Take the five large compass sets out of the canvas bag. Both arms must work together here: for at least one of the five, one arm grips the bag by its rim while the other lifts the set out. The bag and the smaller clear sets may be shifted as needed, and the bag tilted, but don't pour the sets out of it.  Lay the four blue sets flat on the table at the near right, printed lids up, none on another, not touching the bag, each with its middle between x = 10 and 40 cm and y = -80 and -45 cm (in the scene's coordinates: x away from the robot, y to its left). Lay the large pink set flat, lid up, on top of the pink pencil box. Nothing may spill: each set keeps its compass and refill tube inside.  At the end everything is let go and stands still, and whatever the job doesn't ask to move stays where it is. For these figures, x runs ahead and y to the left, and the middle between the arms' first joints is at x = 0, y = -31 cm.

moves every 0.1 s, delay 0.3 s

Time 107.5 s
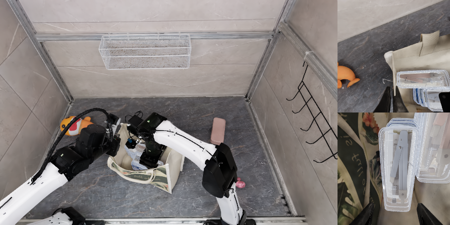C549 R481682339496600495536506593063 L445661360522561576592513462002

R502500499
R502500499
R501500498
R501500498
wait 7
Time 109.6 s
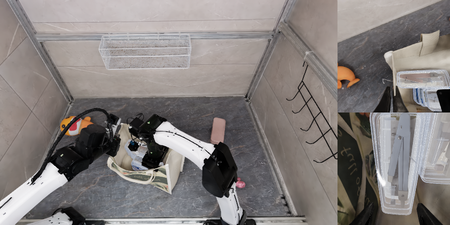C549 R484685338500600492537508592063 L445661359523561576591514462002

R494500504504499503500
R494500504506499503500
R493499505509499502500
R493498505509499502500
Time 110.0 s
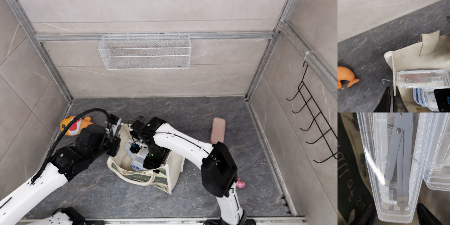C549 R485689338502600491537508592063 L445661359523561576591514461002

R492494505508499503500
R492492504507500504500
R492491503506500504500
R492491503506500504500
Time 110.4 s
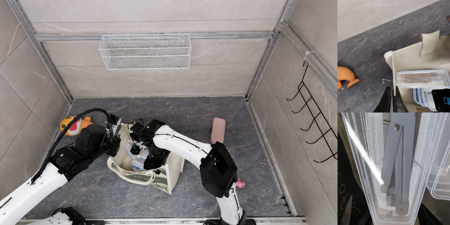C549 R486691338504600492537505593063 L445662359523561576591514461002

R492491503506500504500
R492491503505500504500
R494492502504500504500
R496495501
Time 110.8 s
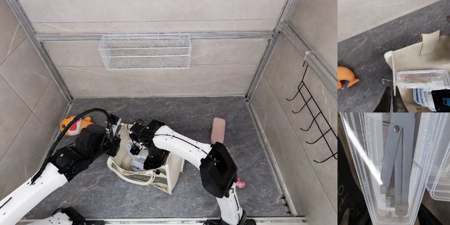C549 R485691338504600494536504593063 L445662359523561576591514461002

R498497500
hold
hold
hold
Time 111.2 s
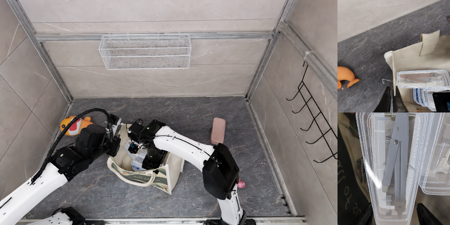C549 R484689339501600499536501593063 L445662359523561576591514461002

R501501499500500499494
R501502499501500499494
R501501500501500499487
R502501502501501498487
R501501502501500499487
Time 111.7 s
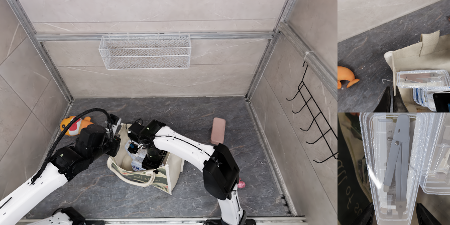C549 R483689339500600499536501593059 L445662359523561576591513461002

R502501503501500499487
R501501504501500499494
R501501503501500499494
R501501503501500499494
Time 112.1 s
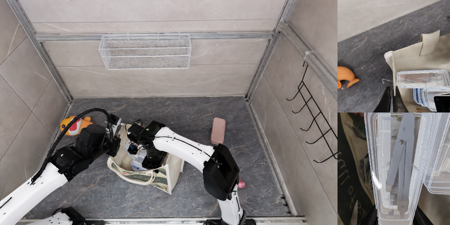C549 R483689338501600499536501593046 L445662359523561576591513461002

R501501503501500499504
R501501502
R501501502
R501501502
R501501502
R500501502
R500501502
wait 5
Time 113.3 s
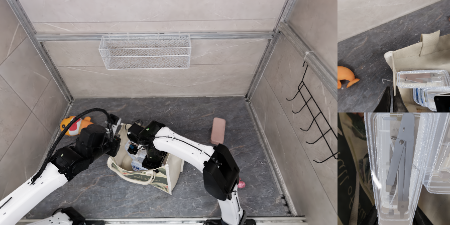C549 R483689338501600499536500593046 L445662359523561576591513461002

hold
R499488499500500501500
R499475498500500503500
R499460498502501507500
R501451497503503510500
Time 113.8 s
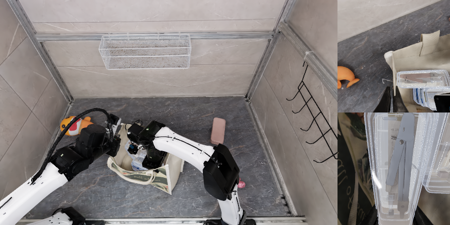C549 R484689339502600500536500593046 L445662359523561576591513461002

R505441497505505515500
R508430498508508520500
R511424500509512523500
R511425499509515524500
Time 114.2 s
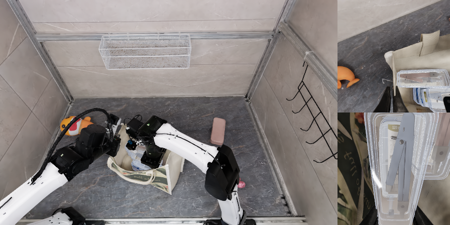C549 R483680339498600503537498593046 L445662359523561576591513461002

R511429502509515524500
R511434505510514523500
R513451518508513518500
R514467529507512513500
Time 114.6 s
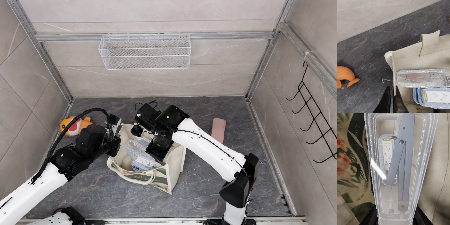C549 R487659341481597515547496588046 L445662359523561576591513462002

R515481537505511509500
R508489528504507506500
R504493531504505505500
R503496536505504504500
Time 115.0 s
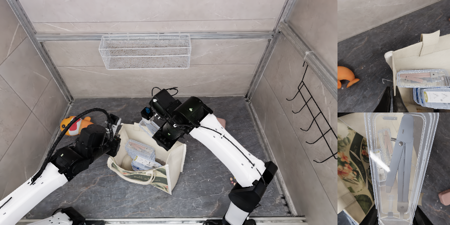C549 R493646347471592527559495580046 L445662359523561576591513462002

R506498543505505504500
R505497538505504504500
R503497538506503504500
R503497540507503504500
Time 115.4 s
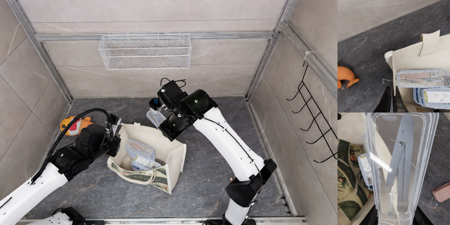C549 R497646357474592530566494574046 L445662359523561576591513462002

R506499546507504503500
R504498539506504503500
R502507535504503502500
R501515532502502501500
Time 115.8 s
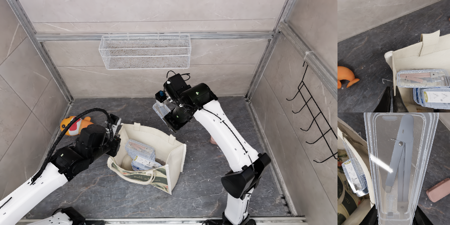C549 R502648367477592533571493570046 L445662359523561576591513462002

R503522534500502500500
R502519530
R499524522499500500500
R496526515498499499500
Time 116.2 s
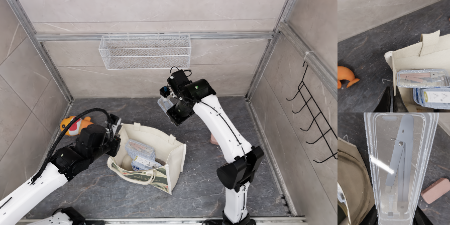C549 R505653377481592533575491566046 L445662359523561576591513462002

R495535512495499498500
R496533511495499498500
R496538510494499498500
R497538508493499498500
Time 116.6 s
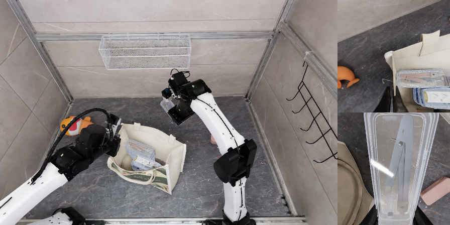C549 R507661382486595529576492565046 L445662359523561576591513462002

R497542507492499498500
R497535506494499499500
R497538505493499498500
R497539505493499498500
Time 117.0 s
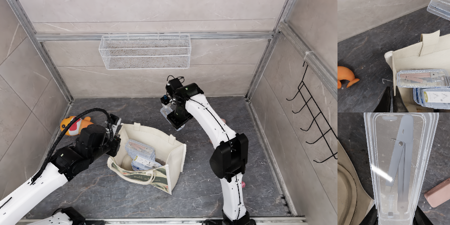C549 R506673382491598520575494566046 L445662359523561576591513462002

R497544505492498497500
R498538504493498498500
R498539502493499498500
R498540502494499499500
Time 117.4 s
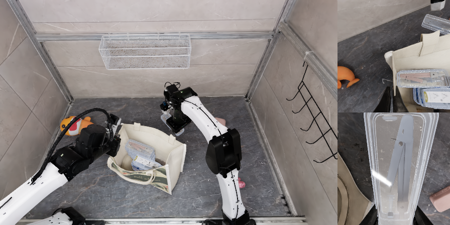C549 R507685383496599511574496567046 L445662359523561576591513462002

R498544502493499499500
R498536502495499499500
R498533502497499501500
R499528502
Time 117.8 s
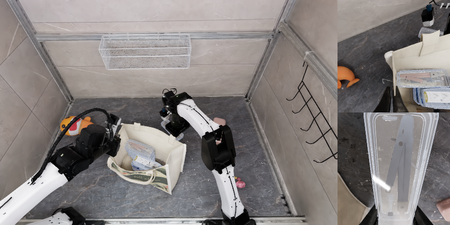C549 R507697383501600503574498567046 L445662359523561576591513462002

R498526502
R498523504500500502500
R497520505
R497517504
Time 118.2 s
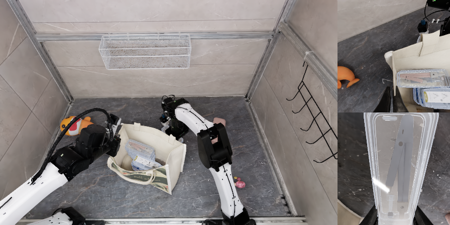C549 R507707383503600498573499568046 L445662359523561576591513462002

R498516501
R499515500
R499516499
R499516500
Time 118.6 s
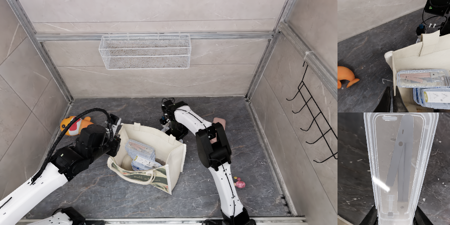C549 R506712384503600499573498568046 L445662359523561576591513462002

R499517500
R499515500
R499512499
R499509499
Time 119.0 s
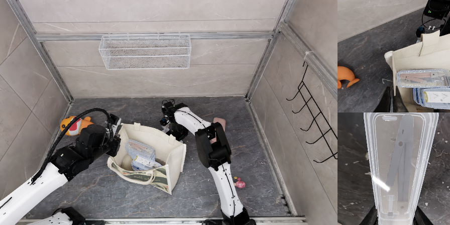C549 R507714383503600499573498568046 L445662359523561576591513462002

R499507499
R500507498
R500506498
R500504499
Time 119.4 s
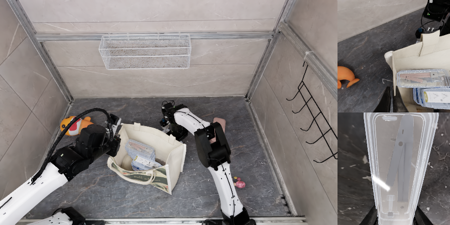C549 R506716384503600499573498568046 L445662359523561576591513462002

R499502499
R499502499
R499502498
R500501498
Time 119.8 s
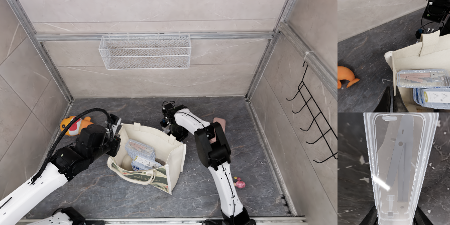C549 R507717384503600499574499568046 L445662359523561576591513462002

R500501498
hold
hold
R500501499500500500517
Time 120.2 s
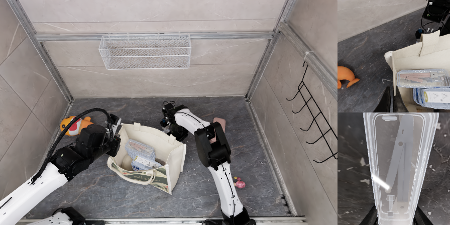C549 R506717384502600499574499568046 L445662359523561576591513462002

R500501499500500500517
R500500499500500500512
R499498502
R499498502
